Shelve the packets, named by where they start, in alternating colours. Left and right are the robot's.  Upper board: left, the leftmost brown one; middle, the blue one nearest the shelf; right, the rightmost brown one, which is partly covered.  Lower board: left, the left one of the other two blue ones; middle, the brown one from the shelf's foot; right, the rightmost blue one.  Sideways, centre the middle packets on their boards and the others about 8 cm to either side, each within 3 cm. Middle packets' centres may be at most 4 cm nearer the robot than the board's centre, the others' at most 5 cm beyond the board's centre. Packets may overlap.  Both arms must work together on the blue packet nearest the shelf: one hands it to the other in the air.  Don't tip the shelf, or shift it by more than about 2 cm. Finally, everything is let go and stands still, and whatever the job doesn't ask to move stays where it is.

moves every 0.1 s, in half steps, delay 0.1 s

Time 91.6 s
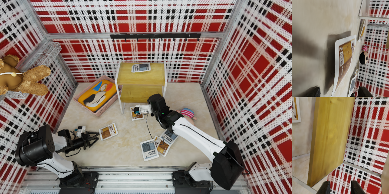C551 R507661375479546586483411543025 L421713343577537552529407524046

R494514502514506515500 L510514503
R492520506515506516500 L512516506
R494546505513506513500 L516516508496498505500
R494538505510506510500 L509516505496496505500
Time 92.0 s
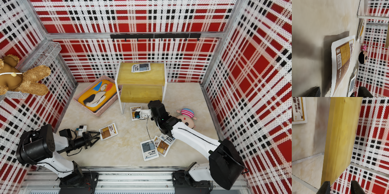C551 R508671374479544587485410542025 L424713344578536552528407522046

R492534506511506511500 L511516507498494504500
R491530507514506515500 L513516510498494501500
R492546503513506513500 L518514514500494500500
R492534503511506511500 L513514513498494501500
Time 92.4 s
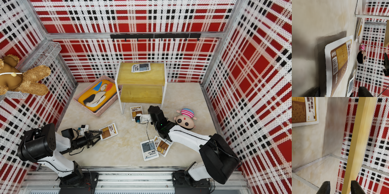C551 R508681374480544587486410542025 L426713345579533552526406520046

R492530503513506513500 L511512514498492501500
R491526505514506515500 L512510516498492501500
R493536501513506513500 L512510516500492500500
R494532499511504511500 L509508515500492500500
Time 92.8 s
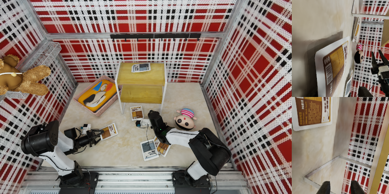C551 R508695373482545588486411543025 L430713347580530552523405519046

R492502503513504513500 L501508512500490503472
R491476507514504515500 L501510507498492504472
R489466509513504513500 L497512502496492505467
R492472503510504510500 L496512501496494505481
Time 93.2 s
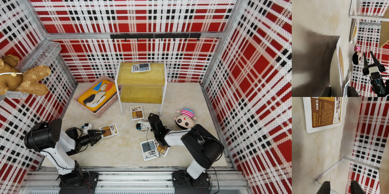C551 R508698373481543588487410541025 L430713349580528553522404518012

R494478502507504509500 L496508498496494505489
R494480502506504508500 L493506498498494507491
R497482502505504506500 L493494498498494507492
R498486501504502505500 L493484498496494505492
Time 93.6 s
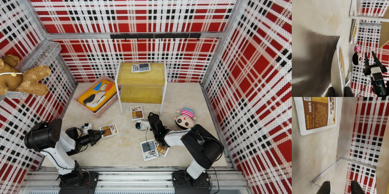C551 R507696373481541589490409539025 L430713349580529553522404519009

R498488501 L493484498499496506492
R498490501 L495484496
R498492501 L496488495
R498492501 L495482496
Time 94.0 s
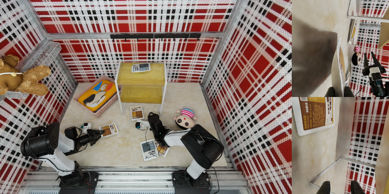C551 R507696374481540590491408539025 L430710348579530554522405521009

R498494501 L493480501504498505492
R500496500 L491478502504498505492
L490480503504498505492
L491482505505498504492
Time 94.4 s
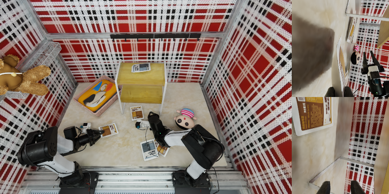C551 R507695374481539590492408538025 L430708347579531553522405522009

L492486506506498505492
L492490506506498505492
L493490508508498504492
L492490509509498505492
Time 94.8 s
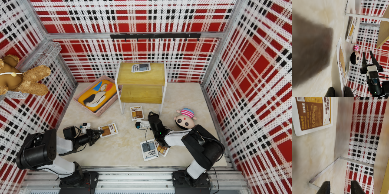C551 R507695374481539590492408538025 L430707347579531553522405524009

L492490509509498505492
L492490509509498505492
L492492509508498504492
L493494508506500505492
L495496506
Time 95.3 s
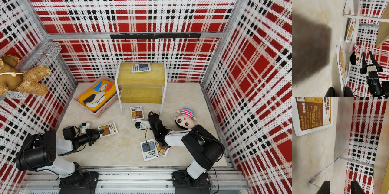C551 R507695374481539590492408538025 L429706347578531554523405522009

L498496504
hold
hold
hold
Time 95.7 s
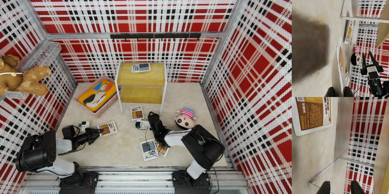C551 R507695374481539590492408538025 L429706348578531555524405519009

hold
hold
hold
hold
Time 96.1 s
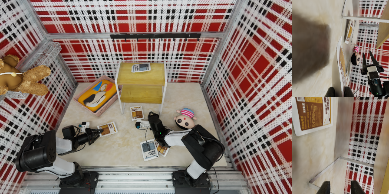C551 R507695374481539590492408538025 L429706348578531554524405520009

R473506485500502500511 L504484505500494497492
R448512472500502500511 L506466508500488497492
R440514468500502500506 L508462507500488497492
R437528478500508500510 L511460507500486497492
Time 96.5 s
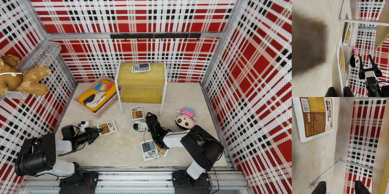C551 R502695370479539590490408537036 L429703349576531557524405519009

R441536490500512500510 L511466507496484495492
R441538493498514501505 L511470507494484495492
R453538501500512503500 L517454509495478494492
R465536510501512504500 L526442510494472492492
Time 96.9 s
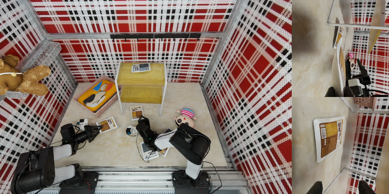C551 R491701367480540589488408538045 L431695350572529563523404518009

R471542515502512503500 L530432509494468492492
R479530512502510503500 L526444510488464491492
R486514508504508505500 L518458514483462491492
R492498506502506506500 L515462519484462492492
